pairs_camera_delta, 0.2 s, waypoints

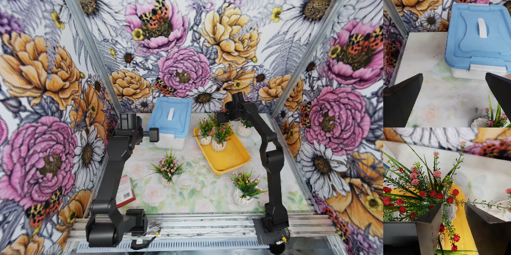R 224 -53 1015, -21 15 97, 96 -14 23, 31. L -238 24 772, -3 -14 99, 100 0 3, 86. Camera 882, 2 -65 -76

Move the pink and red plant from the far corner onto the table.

R: position x=+66 y=-11 z=+0 rotation rx=+1.0 ry=+7.5 rz=+2.6 grip=+6 | L: position x=+0 y=+0 z=+0 rotation rx=+0.1 ry=+0.0 rz=-0.1
